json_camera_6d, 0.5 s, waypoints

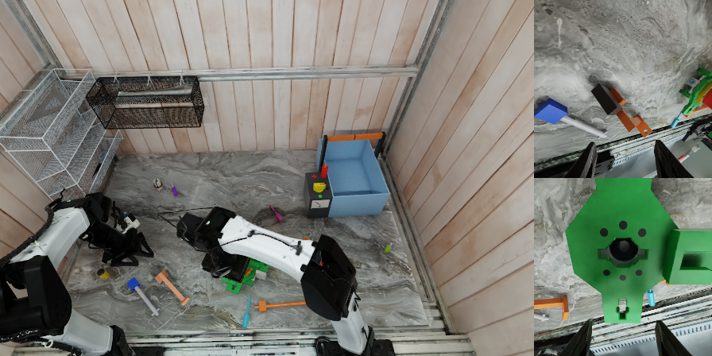R -100 254 781, 3 62 78, 94 24 -23, 59. L -361 231 843, 47 60 65, 86 -48 -18, 51. Camera 903, -3 -63 -78
{"right": {"position": [-0.100, 0.254, 0.781], "rotation": [0.331, -0.743, 0.582, 0.943, 0.240, -0.229], "gripper": 0.059}, "left": {"position": [-0.361, 0.231, 0.843], "rotation": [-0.203, -0.644, 0.738, 0.860, -0.478, -0.180], "gripper": 0.051}}

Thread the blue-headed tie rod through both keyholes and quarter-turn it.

{"right": {"position": [-0.100, 0.254, 0.781], "rotation": [0.331, -0.743, 0.582, 0.943, 0.241, -0.228], "gripper": 0.059}, "left": {"position": [-0.415, 0.282, 0.845], "rotation": [-0.659, -0.234, 0.715, 0.686, -0.578, 0.443], "gripper": 0.052}}
